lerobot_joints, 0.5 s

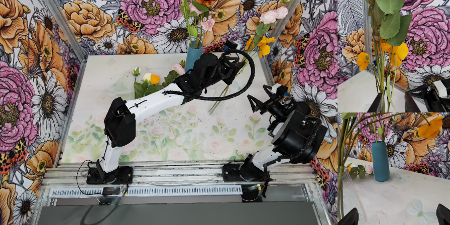R joints -41 88 20 66 -73 0, 318 -368 185, 85 53 0, 53 -85 -1, 95. L joints -57 118 106 9 2 -7, 338 -237 357, 51 -86 -5, -85 -51 11, 27. Camera -160 22 888, 48 1 -88, -1 -100 -2
{"right_j1.pos": -40.9, "right_j2.pos": 87.7, "right_j3.pos": 20.2, "right_j4.pos": 66.4, "right_j5.pos": -72.6, "right_j6.pos": -0.2, "right_grip.pos": 100, "left_j1.pos": -56.8, "left_j2.pos": 117.7, "left_j3.pos": 106.1, "left_j4.pos": 9.0, "left_j5.pos": 2.3, "left_j6.pos": -6.7, "left_grip.pos": 29}

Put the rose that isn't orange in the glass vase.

{"right_j1.pos": -40.9, "right_j2.pos": 87.7, "right_j3.pos": 20.2, "right_j4.pos": 66.4, "right_j5.pos": -72.6, "right_j6.pos": -0.2, "right_grip.pos": 99, "left_j1.pos": -56.8, "left_j2.pos": 116.8, "left_j3.pos": 105.3, "left_j4.pos": 9.6, "left_j5.pos": 2.0, "left_j6.pos": -6.8, "left_grip.pos": 30}
